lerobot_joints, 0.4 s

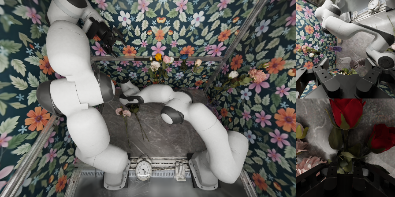R joints 47 60 3 -66 -1 118 -29, 479 240 23, -12 -8 -99, 54 -84 0, 26. L joints -19 14 40 -67 -50 50 142, 492 240 604, -31 -64 -70, 0 74 -68, 85. Camera -91 84 916, 61 0 -79, 0 -100 0
{"right_j1.pos": 46.8, "right_j2.pos": 59.7, "right_j3.pos": 2.8, "right_j4.pos": -66.3, "right_j5.pos": -0.8, "right_j6.pos": 118.1, "right_j7.pos": -29.1, "right_grip.pos": 31, "left_j1.pos": -18.7, "left_j2.pos": 13.5, "left_j3.pos": 40.3, "left_j4.pos": -67.2, "left_j5.pos": -50.4, "left_j6.pos": 50.4, "left_j7.pos": 141.5, "left_grip.pos": 100}

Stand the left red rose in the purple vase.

{"right_j1.pos": 46.8, "right_j2.pos": 59.5, "right_j3.pos": 2.8, "right_j4.pos": -66.5, "right_j5.pos": -0.9, "right_j6.pos": 118.0, "right_j7.pos": -29.1, "right_grip.pos": 28, "left_j1.pos": -18.7, "left_j2.pos": 13.5, "left_j3.pos": 40.3, "left_j4.pos": -67.2, "left_j5.pos": -50.4, "left_j6.pos": 50.4, "left_j7.pos": 141.5, "left_grip.pos": 100}
